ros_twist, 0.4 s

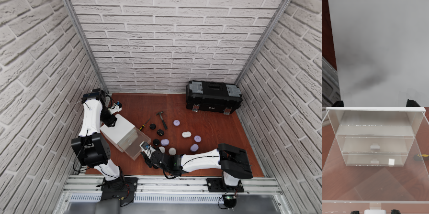R 153 166 120, 55 70 -45, 79 -61 1, 28. L 305 390 189, 8 2 -100, -59 -80 -6, 58. Camera -121 81 877, 63 -1 -78, 0 -100 2

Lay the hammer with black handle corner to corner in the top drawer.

right_twist: {linear: {x: -0.001, y: 0.001, z: 0.000}, angular: {x: 0.00, y: -0.01, z: 0.00}}
right_gripper: {position: 0.043}
left_twist: {linear: {x: 0.000, y: 0.000, z: 0.000}, angular: {x: 0.00, y: 0.00, z: 0.00}}
left_gripper: {position: 0.038}
